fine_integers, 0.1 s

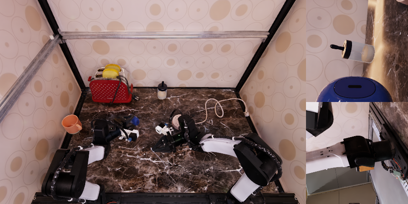R 191 48 170, -35 92 -16, -5 -18 -98, 9. L 352 168 154, 68 -71 -18, -33 -8 -94, 55. Camera -124 62 885, 64 0 -77, 0 -100 1
19066,4823,16994,-17259,-2228,3477,881,35211,16810,15438,-11197,19016,-17879,5504

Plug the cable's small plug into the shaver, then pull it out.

18775,3266,14066,-19512,-2791,2637,0,35604,20281,11748,-14733,20380,-15341,1418
